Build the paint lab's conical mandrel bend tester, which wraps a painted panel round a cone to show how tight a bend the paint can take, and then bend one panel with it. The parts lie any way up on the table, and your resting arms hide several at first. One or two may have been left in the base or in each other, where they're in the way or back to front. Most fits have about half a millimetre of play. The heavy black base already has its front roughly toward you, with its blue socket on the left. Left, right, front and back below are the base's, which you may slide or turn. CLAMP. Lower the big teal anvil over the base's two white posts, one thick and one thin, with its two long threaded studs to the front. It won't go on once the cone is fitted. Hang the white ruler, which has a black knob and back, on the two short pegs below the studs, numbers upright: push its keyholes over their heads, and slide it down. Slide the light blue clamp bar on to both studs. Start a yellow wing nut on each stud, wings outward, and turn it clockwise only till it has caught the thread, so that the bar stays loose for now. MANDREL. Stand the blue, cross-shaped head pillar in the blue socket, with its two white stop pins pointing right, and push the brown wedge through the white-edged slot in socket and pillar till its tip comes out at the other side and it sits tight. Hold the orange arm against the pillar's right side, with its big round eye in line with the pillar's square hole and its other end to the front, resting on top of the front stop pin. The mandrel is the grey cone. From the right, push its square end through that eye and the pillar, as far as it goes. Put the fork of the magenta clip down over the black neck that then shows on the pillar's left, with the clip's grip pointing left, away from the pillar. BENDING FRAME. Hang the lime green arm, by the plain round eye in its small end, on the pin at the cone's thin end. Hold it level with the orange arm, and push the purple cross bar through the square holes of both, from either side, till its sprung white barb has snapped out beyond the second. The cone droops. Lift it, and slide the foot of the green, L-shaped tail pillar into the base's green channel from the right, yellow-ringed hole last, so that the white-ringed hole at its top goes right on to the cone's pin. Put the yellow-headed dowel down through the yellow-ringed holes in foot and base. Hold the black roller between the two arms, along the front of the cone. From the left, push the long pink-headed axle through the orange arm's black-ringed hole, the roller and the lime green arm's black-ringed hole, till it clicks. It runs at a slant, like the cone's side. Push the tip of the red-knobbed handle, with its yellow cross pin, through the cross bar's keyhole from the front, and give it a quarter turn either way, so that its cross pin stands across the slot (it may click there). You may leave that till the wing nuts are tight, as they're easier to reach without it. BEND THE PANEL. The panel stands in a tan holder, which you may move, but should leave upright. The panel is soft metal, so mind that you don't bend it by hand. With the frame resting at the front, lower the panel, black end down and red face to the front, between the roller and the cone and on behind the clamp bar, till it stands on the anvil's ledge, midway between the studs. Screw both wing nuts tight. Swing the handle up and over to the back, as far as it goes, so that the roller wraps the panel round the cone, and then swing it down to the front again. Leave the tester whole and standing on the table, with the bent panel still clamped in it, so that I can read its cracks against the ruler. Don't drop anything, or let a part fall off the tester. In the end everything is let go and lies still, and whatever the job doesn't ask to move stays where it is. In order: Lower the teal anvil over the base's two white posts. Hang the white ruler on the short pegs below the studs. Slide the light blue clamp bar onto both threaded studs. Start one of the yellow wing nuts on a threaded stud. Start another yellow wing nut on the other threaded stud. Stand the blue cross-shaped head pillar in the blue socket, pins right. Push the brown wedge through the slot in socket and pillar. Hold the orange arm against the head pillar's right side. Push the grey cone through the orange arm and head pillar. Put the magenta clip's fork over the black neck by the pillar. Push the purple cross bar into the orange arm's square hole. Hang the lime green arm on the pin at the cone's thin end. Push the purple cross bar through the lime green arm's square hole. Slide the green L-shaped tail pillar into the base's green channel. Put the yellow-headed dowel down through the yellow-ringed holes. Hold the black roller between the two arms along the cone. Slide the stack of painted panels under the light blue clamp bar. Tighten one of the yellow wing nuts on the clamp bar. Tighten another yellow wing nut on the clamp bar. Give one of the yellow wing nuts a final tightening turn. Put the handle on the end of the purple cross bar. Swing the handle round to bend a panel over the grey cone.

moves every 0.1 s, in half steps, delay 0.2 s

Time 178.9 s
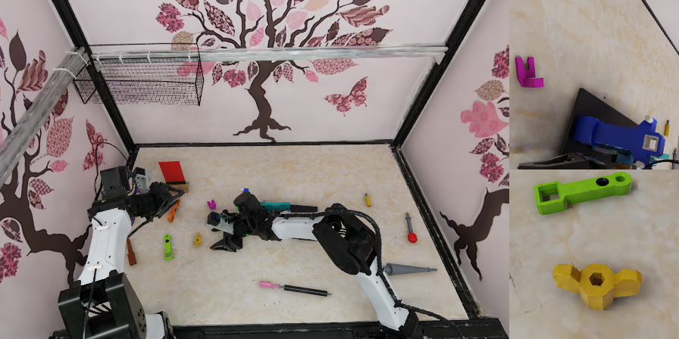C551 R465716357416555499501503600060 L441674371554559560558422524035

R499456506506500506500
R499460506506500506500
R498474503
R500492500
R500504500
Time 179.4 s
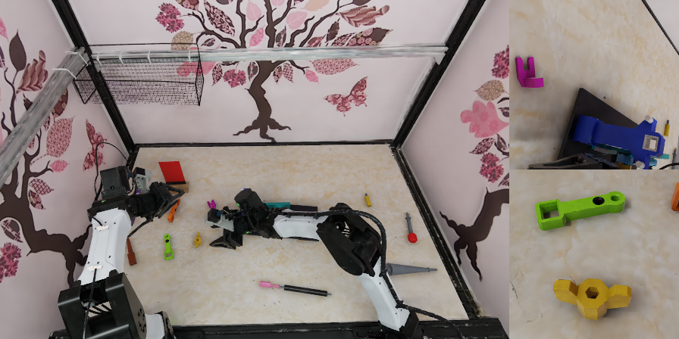C551 R465711357415552500501500600060 L441674371554559560558422524035

R500506500
R500506500
R500506500
R500506500
R500506500
R500506500
R500506500
R500506500
R500504500
R501498491499502497500 L501514503485492498500
R502492485499504495500 L503526507473482495500
R506480483500506493500 L502538504459474494500
R512466484500510493500 L503546495451468496500
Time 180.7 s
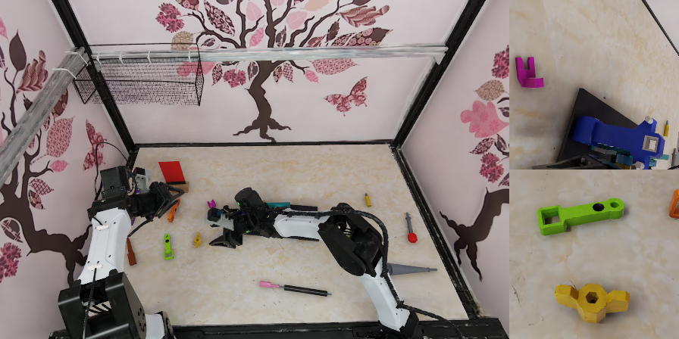C551 R465710357415552500500500600060 L441674371554560560558422526035

R515446483501512494500 L502548489448466497500
R518438485502516497500 L500550484446464500500
R529436487501518494500 L503552480445462502540
R538440491500522493500 L503554476446462504540
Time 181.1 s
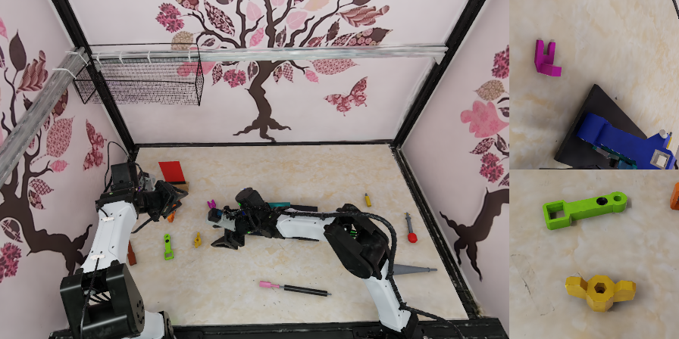C551 R468706356417555503503500600060 L443680372550569553551428546035

R551440496502524489500 L501552475447462505533
R560438501502526489500 L498550473451462508514
R552454503501522491500 L494538475460468508507
R557458511501522491500 L493536473460468511500
